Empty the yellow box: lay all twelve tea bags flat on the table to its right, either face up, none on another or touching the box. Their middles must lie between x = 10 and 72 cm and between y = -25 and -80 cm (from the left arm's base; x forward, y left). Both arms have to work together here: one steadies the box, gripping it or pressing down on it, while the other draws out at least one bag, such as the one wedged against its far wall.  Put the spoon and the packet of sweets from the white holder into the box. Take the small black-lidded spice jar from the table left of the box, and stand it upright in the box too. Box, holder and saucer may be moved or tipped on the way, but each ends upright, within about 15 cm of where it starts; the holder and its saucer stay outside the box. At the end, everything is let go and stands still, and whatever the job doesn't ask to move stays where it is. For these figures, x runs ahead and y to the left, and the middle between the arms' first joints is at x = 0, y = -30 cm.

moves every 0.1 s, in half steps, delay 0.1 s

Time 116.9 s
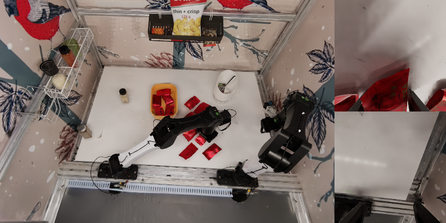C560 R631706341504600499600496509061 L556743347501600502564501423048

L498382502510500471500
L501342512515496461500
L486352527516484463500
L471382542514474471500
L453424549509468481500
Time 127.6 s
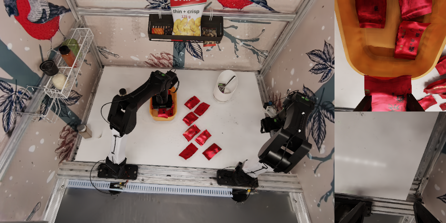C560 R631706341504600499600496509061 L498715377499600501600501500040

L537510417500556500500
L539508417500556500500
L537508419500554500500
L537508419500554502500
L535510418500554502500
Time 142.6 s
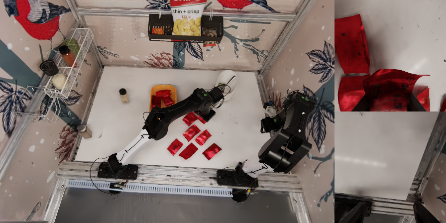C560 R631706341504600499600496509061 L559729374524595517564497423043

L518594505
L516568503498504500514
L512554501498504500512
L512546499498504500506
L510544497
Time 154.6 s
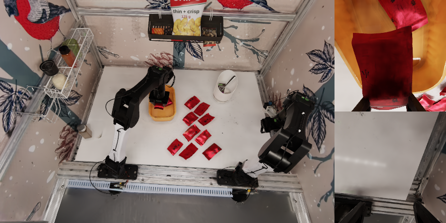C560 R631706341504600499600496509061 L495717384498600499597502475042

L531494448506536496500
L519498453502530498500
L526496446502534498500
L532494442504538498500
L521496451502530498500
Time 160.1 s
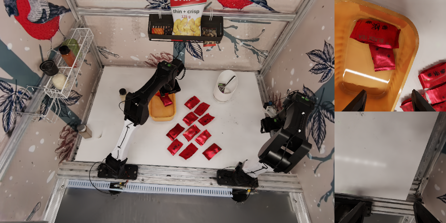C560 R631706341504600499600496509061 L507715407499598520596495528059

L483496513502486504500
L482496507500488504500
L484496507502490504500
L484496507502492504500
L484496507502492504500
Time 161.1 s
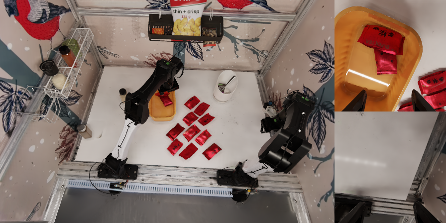C560 R631706341504600499600496509061 L505714409497598521594496535059

hold
hold
hold
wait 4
L500522498492496501500
L496544496484494501500
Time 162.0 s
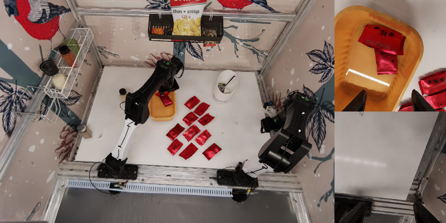C560 R631706341504600499600496509061 L505715409496598520594496535059

L496556494482494503500
L493558488482494503500
L491560493486496503500
L492564497490496501500
L492568503492498501500
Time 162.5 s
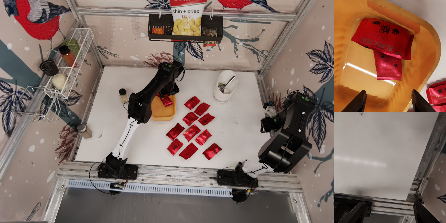C560 R631706341504600499600496509061 L504726408492599512593503537059

L495562508
L499554514
L499558512
L501554510
L505544514504500494500
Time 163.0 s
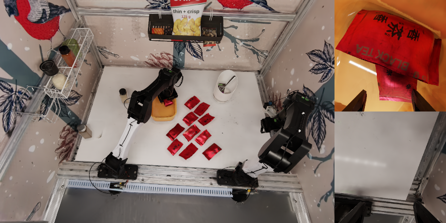C560 R631706341504600499600496509061 L503737408490599509593506538059

L505530512504500494495
L502522506502500496495
L500514502500500496495
L500510500500500498495
L498508498498500498495
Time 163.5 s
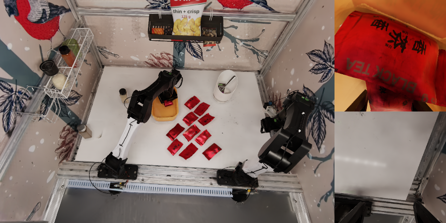C560 R631706341504600499600496509061 L503741410492599511593503538052

L498508496498500498495
L498506494498500498495
L496502496498500498495
L496502496498500500495
L496500496496500500495
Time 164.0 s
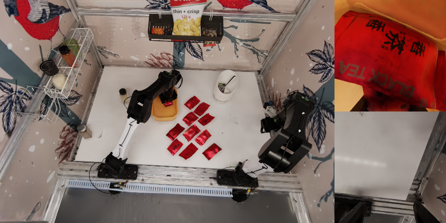C560 R631706341504600499600496509061 L504742410493599512593502538044

L496500496498500500495
L496500496498500500495
L496500496498500500495
L496500496498500500495
L496500496498500500495
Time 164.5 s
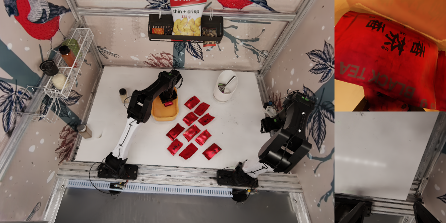C560 R631706341504600499600496509061 L504742410493599512593502538040

L496494496498500500508
L496488496
L496482496
L496476496
L497474478
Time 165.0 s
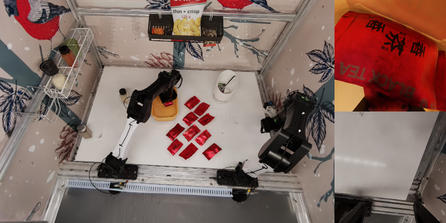C560 R631706341504600499600496509061 L504742410494599512593502538040

L501474462
L506474445
L516470445
L524440462510500495500
L531408478511500491500
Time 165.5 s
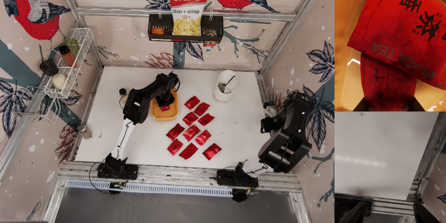C560 R631706341504600499600496509061 L499741400491599505592507538040

L524374496513500485500
L508350503511498479500
L505352508511500479500
L501370508509500481500
L500412504507502489500
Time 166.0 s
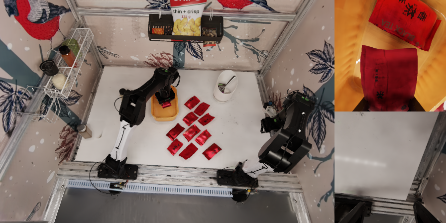C560 R631706341504600499600496509061 L500724398498600506592500539040

L506446498506504494500
L512462497508504495500
L514464503510504495500
L514462507512504495500
L514464507512504495500
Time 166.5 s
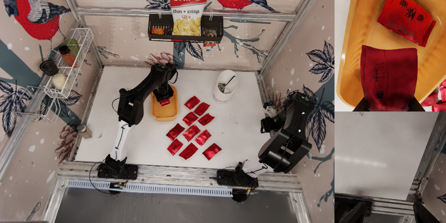C560 R631706341504600499600496509061 L499720398500600503592499540040

L515464509512504495500
L511468509512502495500
L507480508508502497500
L504494504
L504504504
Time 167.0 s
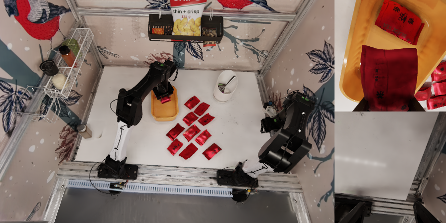C560 R631706341504600499600496509061 L500715399503600508592495539040

L502508502
L500510502
L498512500
L498512500
L498512500
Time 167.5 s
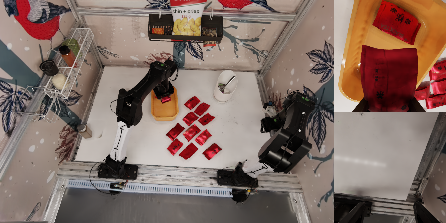C560 R631706341504600499600496509061 L500714399503600509592494538040

L498512498
L498512500
L500512500
L523512486502514500500
L546510475506528500500
L568506461512540497500
L580494461516548495500
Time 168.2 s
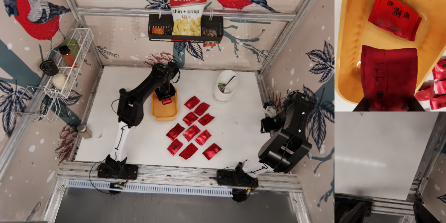C560 R631706341504600499600496509061 L503717396501600508595496531040

L582480465521550491500
L580466475525550488500
L579460475527548486500
L579462475527548486500
L578466473525550486500
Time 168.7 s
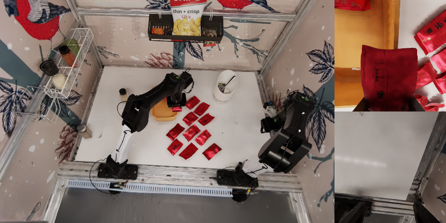C560 R631706341504600499600496509061 L521720385507599514600493496040

L580468473525550486500
L582466472525550486500
L582466470523550486500
L584466470523550486500
L584468470523552486500
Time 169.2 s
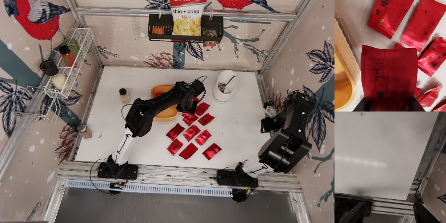C560 R631706341504600499600496509061 L534720377515597519594492466040

L586470472523552486500
L588472474523552486500
L593474476523552486500
L595482476521552487500
L594494474519552489500
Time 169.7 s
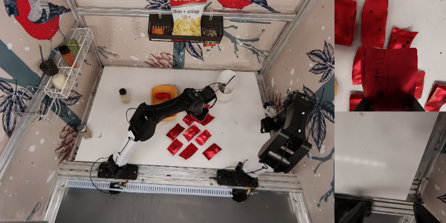C560 R631706341504600499600496509061 L549718368526594522577493436040

L594500472519552489500
L598506473517550489500
L601510475517548489500
L585506484513538489500
L574522493509530489500
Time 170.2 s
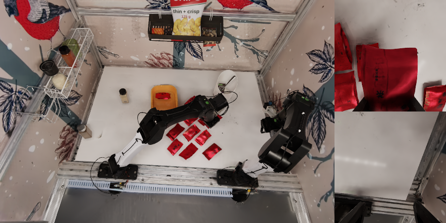C560 R631706341504600499600496509061 L566722361535591521551500414040

L566536504505522490500
L571550507505518490500
L557536506503514490500
L550542505501510490500
L549542507501506490500
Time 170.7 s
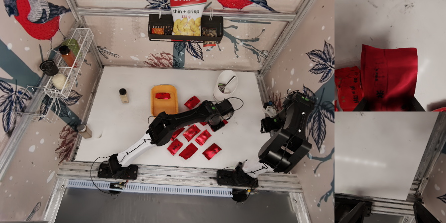C560 R631706341504600499600496509061 L573733362535592520543503410040

L551540511501504488500
L541542507499504488500
L528538502499504490500
L524516500499502488500
L522506501499502488500
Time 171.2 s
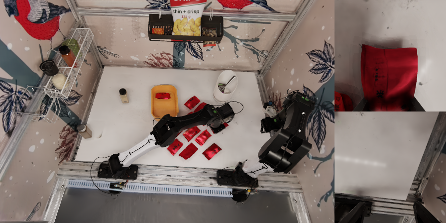C560 R631706341504600499600496509061 L577742363536591520542503409040

L520502499499502490514
L518500499499502490512
L516500497497502492506
L514500497497502492500
L510500495498502494500
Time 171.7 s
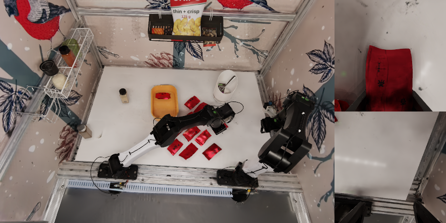C560 R631706341504600499600496509061 L579742363538590520542502409052

L508502497
L502502496
L498502494
L485474489
L475452486
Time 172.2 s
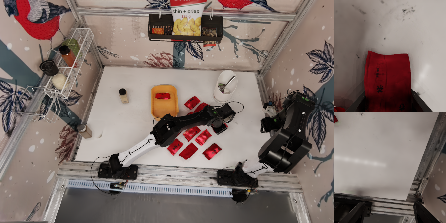C560 R631706341504600499600496509061 L580742364541589520541502409052

L475446486
L475432490
L482418495
L484410499506500494500
L490406503507498491500
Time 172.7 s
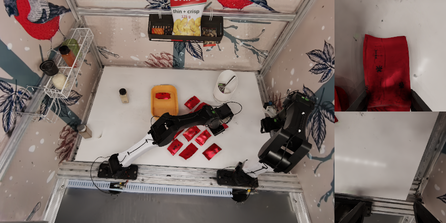C560 R631706341504600499600496509061 L574740360537592516541500409052

L494412504507498491500
L494426506507500491500
L492434505506500494500
L490438505506500494500
L495432508508500493500
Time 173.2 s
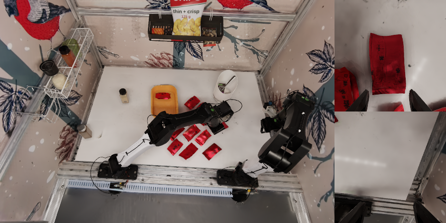C560 R631706341504600499600496509061 L573734360538591516541500409052

L495430508508498493500
L499432510507498491500
L499436510507498491500
L501440512507498491500
L501444512508498493500
